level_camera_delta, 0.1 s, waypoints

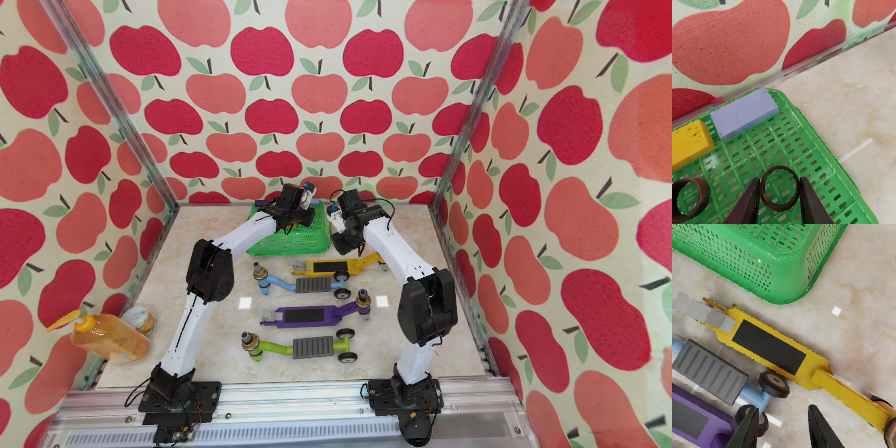R 38 708 525, -22 91 34, 83 0 55, 32. L -82 761 716, 37 65 67, 88 0 -48, 27. Camera 879, 2 75 66, 100 -2 0

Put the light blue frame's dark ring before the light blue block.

R500500500500500500499 L502504502500500499489
